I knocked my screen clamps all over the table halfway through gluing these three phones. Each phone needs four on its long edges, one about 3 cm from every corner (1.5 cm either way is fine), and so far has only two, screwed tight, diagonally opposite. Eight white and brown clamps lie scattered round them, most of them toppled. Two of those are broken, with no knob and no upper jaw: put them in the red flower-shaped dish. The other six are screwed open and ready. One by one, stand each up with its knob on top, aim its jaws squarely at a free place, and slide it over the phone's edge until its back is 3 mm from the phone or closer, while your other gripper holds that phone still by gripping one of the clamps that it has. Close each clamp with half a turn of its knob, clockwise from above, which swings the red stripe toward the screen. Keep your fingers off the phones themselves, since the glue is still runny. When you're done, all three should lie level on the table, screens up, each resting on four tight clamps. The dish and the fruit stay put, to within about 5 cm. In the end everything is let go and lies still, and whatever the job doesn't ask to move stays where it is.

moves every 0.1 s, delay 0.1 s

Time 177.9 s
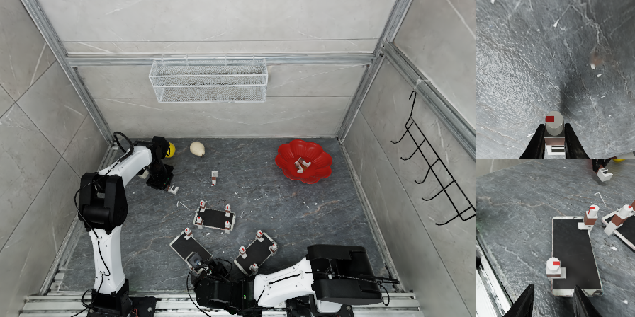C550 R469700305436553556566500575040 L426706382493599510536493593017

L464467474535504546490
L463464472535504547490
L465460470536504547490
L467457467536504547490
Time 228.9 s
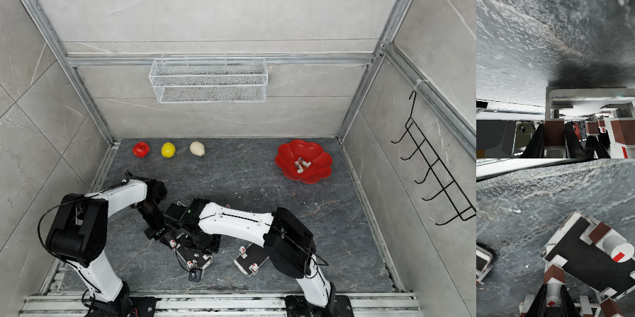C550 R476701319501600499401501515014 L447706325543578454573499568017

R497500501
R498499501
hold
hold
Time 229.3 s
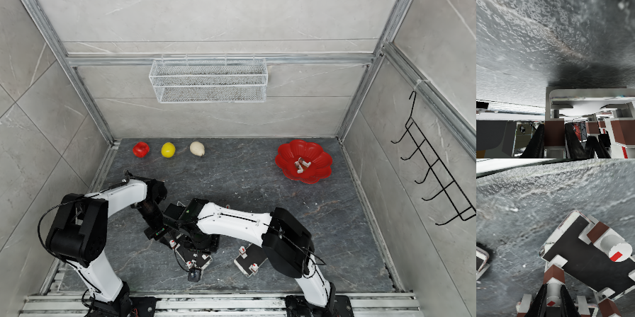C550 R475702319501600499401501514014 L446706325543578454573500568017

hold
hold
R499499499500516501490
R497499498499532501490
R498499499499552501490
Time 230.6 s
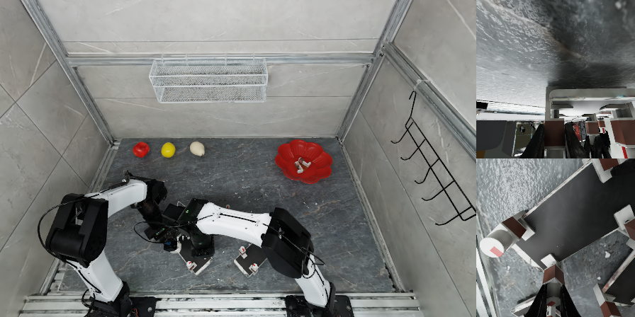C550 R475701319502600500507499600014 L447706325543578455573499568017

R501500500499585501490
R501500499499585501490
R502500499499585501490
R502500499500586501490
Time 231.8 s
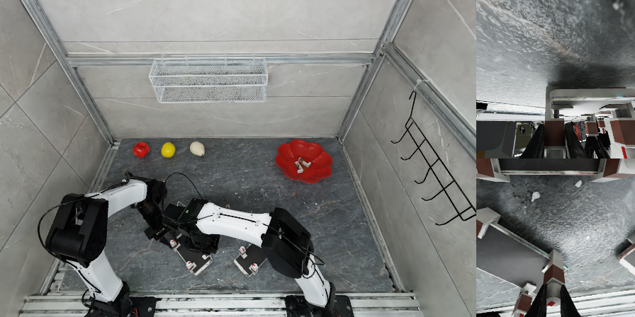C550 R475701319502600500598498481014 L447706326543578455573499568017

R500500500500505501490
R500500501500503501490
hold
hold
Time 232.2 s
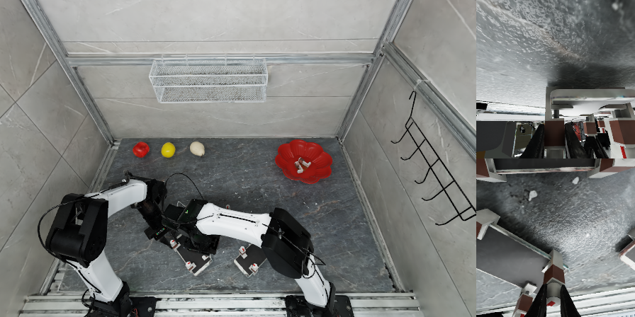C550 R475701319502600500598498478014 L447706326543578455573499568017

hold
R500503501500501500490 L499503498498500500490
R501505501499500499490 L499506497496500501490
R501505501 L499506497496500501490
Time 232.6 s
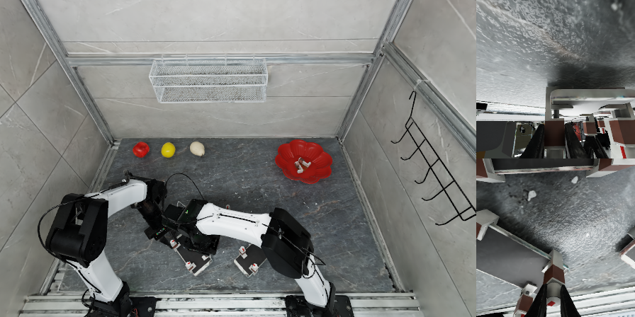C550 R475701319502600500597498477014 L447706326543578455573498568017

R501505501 L499506497496500501490
R500505500 L499504497497500500490
R500505500 L499503498
R500504501500498499527 L500503498498500501524
R500503501500497498527 L500502498498500501524
R502489500501497500522 L499495501502500499520
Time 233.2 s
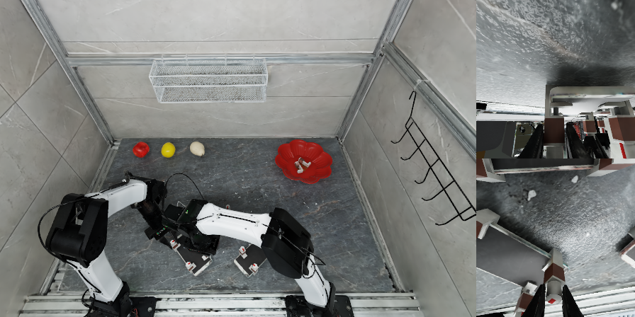C550 R475702319501600500597499477039 L448705326545577455573498569039

R506474499501498501500 L495490504506500499500
R511465504501500501500 L488475502508500499500
R515457508501502501500 L482463499507500498500
R536461524502509501500 L475448492504501500500
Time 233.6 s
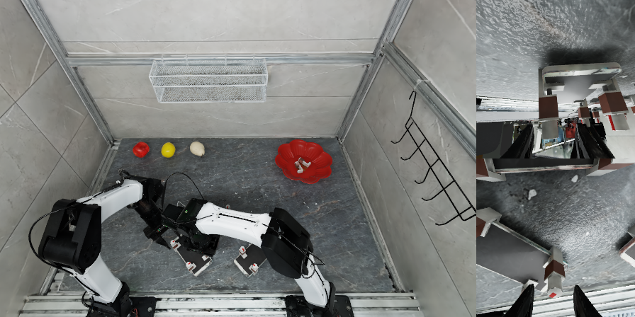C550 R475699319502600499597498476040 L447698326550578461571489570039

R557468539501517500500 L472438486503503502500
R569477551502522500500 L469465477497505507500
R569484554502523501500 L466496470490507511500
R561488543501519499500 L475525481486506512500
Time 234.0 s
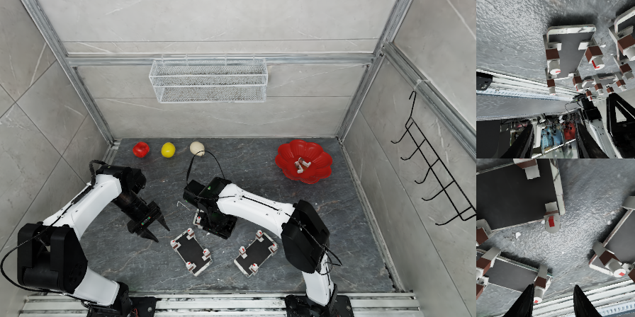C550 R493693335500600499588499453040 L441682323552578465570485570039

R556488533500516498500 L484537498488505511500
R537487519500509499500 L490531506493504508500
R523486508501503499500 L491523506498504507500
R510493501 L490515503500504507500
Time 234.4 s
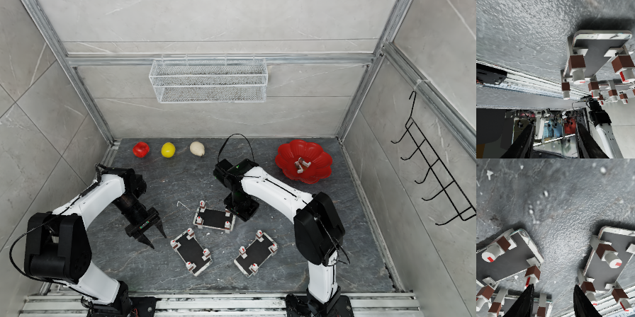C550 R506692346500600499578499438040 L439688322549576457571494570039

R503499500500497499500 L490513502500504507500
R503498499500497499500 L490513501500504507500
R503498498500497499500 L490513501500503507500
R503498498500497498500 L491511501499503506500
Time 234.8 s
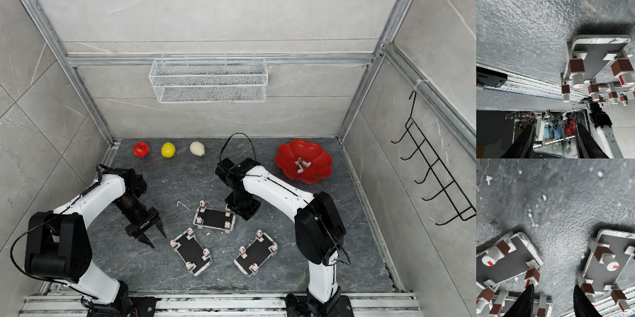C550 R506692346500600499579499438040 L438689322547577457572495570039

R504498498500497498500 L494509500499502504500
R504498498500497498500 L496505500499502503500
R504498498500497498500 L498502499
R504498498
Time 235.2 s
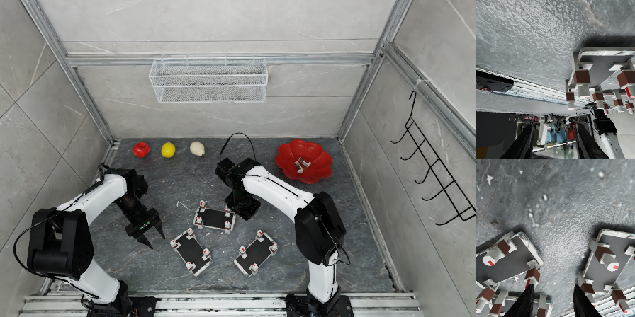C550 R506692347500600499579499439040 L437692322543579455573499568039

R504498498
R503498499
R503498499
R502498500
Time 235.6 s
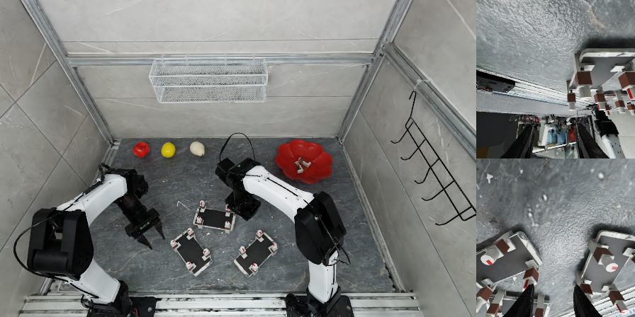C550 R506692346501600499580498441040 L436692322542579455574499568040

R501498500
R500498500
R500498500
R499498500
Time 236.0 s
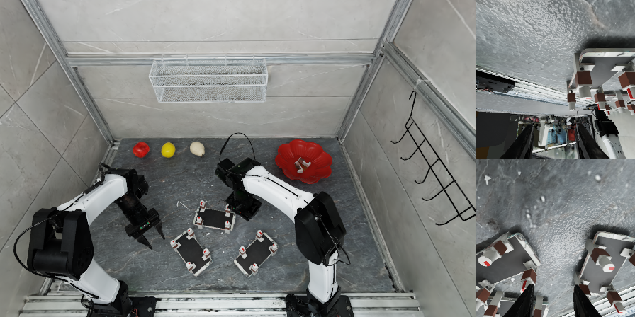C550 R507692346502600499580497441040 L436692322542579455574499568040

R499498500
R499498500
R499498500
R499498500
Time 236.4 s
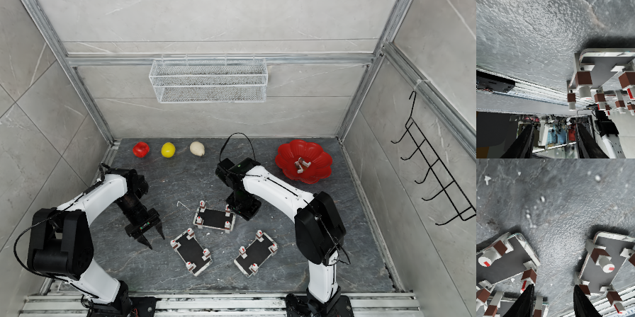C550 R507692346502600499580497441040 L437692322542579455574499568040

R499498501
R499498500
R499498500
hold
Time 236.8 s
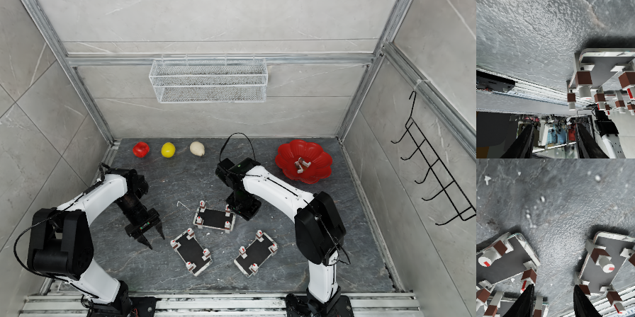C550 R507692346502600499580497441040 L437692322542579455574499568040

hold
hold
hold
hold
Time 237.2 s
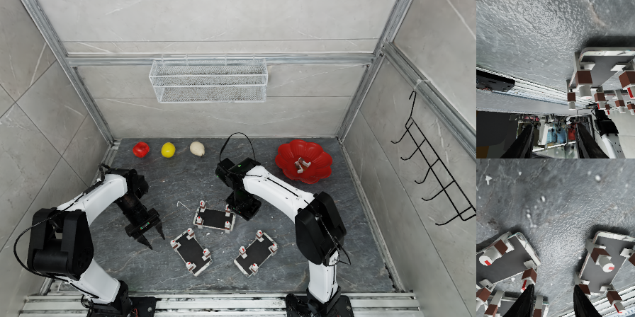C550 R507692346502600499580498441040 L437691322543578455573499568040

done
